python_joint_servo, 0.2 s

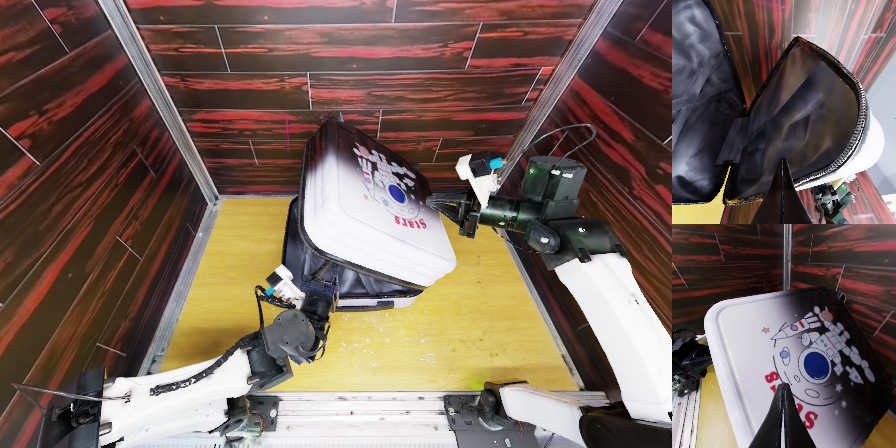R joints 5 74 85 -34 -52 -19, 324 -138 411, 48 84 -25, 87 -50 0, 3. L joints -66 59 30 36 -49 -85, 246 71 304, 96 -29 6, -6 3 100, 0. Camera -46 58 797, 63 0 -78, 0 -100 -1
right.servo_j([0.087, 1.297, 1.479, -0.602, -0.912, -0.340])
right.gripper.move(0.003)
left.servo_j([-1.146, 1.036, 0.527, 0.625, -0.853, -1.484])
left.gripper.move(0.000)

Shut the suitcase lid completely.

right.servo_j([-0.103, 1.392, 1.483, -0.793, -1.008, -0.664])
right.gripper.move(0.015)
left.servo_j([-1.126, 1.048, 0.377, 0.833, -0.869, -1.478])
